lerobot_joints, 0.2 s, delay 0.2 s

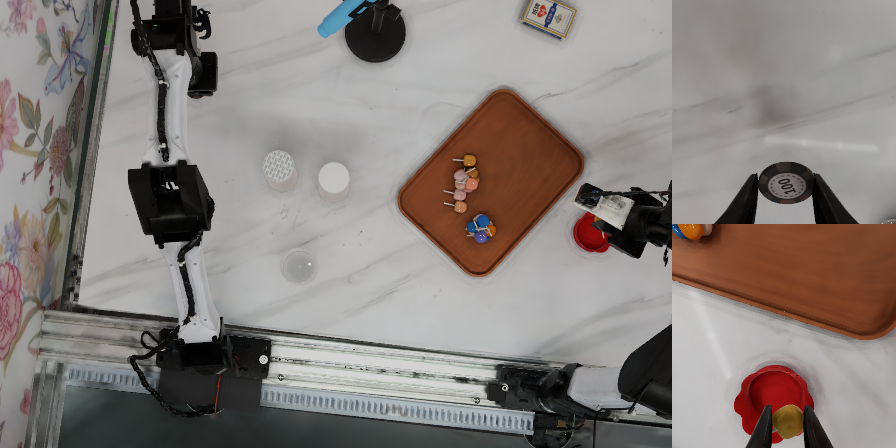R joints -19 99 68 -59 -21 -90, 308 -339 78, 13 35 -93, 94 -33 0, 21. L joints 10 142 128 -77 1 4, 468 392 55, 0 0 -100, 12 -99 0, 39. Camera 131 116 1333, 9 0 -100, 11 -99 1
{"right_j1.pos": -18.8, "right_j2.pos": 99.3, "right_j3.pos": 67.7, "right_j4.pos": -58.6, "right_j5.pos": -21.1, "right_j6.pos": -90.5, "right_grip.pos": 23, "left_j1.pos": 10.4, "left_j2.pos": 141.5, "left_j3.pos": 128.2, "left_j4.pos": -77.3, "left_j5.pos": 0.8, "left_j6.pos": 3.7, "left_grip.pos": 41}

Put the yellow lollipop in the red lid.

{"right_j1.pos": -21.6, "right_j2.pos": 97.5, "right_j3.pos": 67.5, "right_j4.pos": -61.2, "right_j5.pos": -23.0, "right_j6.pos": -93.7, "right_grip.pos": 11, "left_j1.pos": 10.4, "left_j2.pos": 141.5, "left_j3.pos": 128.2, "left_j4.pos": -77.3, "left_j5.pos": 0.8, "left_j6.pos": 3.7, "left_grip.pos": 30}
